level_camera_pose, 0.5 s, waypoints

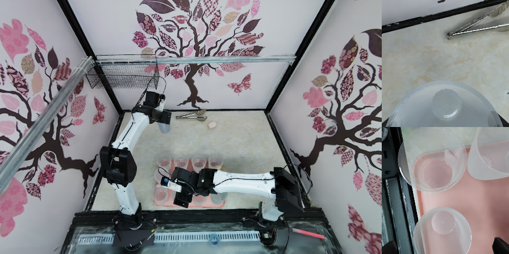R -62 759 217, -48 87 9, 17 -1 99, 89. L -168 667 605, 15 79 60, 97 1 -25, 82. Camera 887, 0 78 62, 100 1 0
R485690304452587509517499599089 L458667401515579560597501475082

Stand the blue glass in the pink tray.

R520674317456585531557499582090 L473662357534580549582500442078
